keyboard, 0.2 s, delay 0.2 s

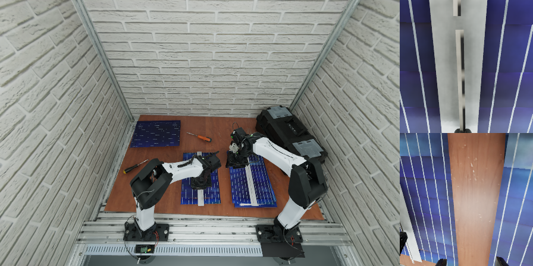R 168 768 409, -30 95 -2, 95 30 1, 39. L 10 850 327, 0 100 0, 100 0 5, 3. Camera 878, 0 77 64, 100 0 0

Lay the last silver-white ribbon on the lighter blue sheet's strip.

L> a1 f1 x3
